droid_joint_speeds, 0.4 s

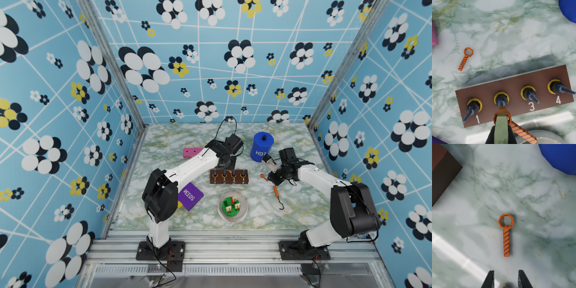R joints 10 89 51 -30 -11 -26, 322 -217 56, 32 25 -91, 61 -79 0, 21. L joints -44 108 95 -54 -11 -28, 343 23 149, 39 -11 -91, -25 -97 1, 8. Camera -116 65 884, 62 0 -78, 0 -100 -1

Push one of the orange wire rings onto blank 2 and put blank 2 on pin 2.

[0.00, 0.00, 0.00, 0.00, 0.00, 0.00, 0.76, 0.00, 0.00, -0.09, 0.09, 0.00, 0.00, 1.00]
